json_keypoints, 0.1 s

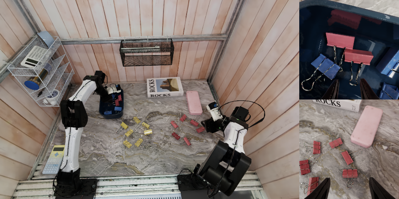R 280 -403 135, 66 25 -71, 34 -94 -2, 62. L 537 196 51, 19 -26 -95, -93 -36 -9, 32. Camera -142 -72 857, 64 -1 -77, -4 -100 -2
{"right": {"points": [200.4, -433.6, 219.5, 265.7, -364.5, 135.5, 293.9, -441.9, 134.2]}, "left": {"points": [513.7, 226.4, 164.9, 512.5, 186.4, 48.9, 560.9, 205.2, 53.6]}}

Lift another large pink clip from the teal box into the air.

{"right": {"points": [200.5, -433.6, 219.5, 265.7, -364.6, 135.4, 293.8, -441.6, 134.0]}, "left": {"points": [511.2, 222.7, 147.3, 505.6, 183.0, 31.4, 553.1, 201.1, 34.1]}}
